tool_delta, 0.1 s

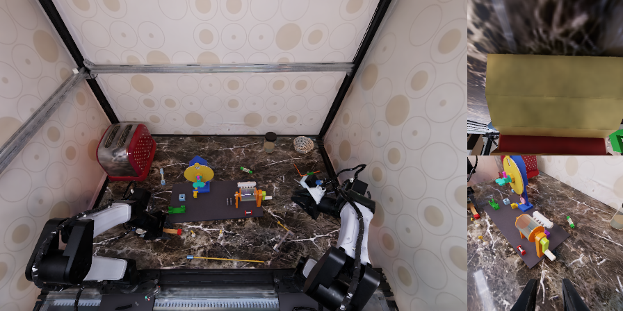R 231 680 368, -70 46 55, 62 0 78, 25. L -262 859 301, 52 85 -2, 0 2 100, 41. Camera 885, 0 77 64, 100 0 0

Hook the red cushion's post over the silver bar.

R500500500500500500501 L500506502497500501499
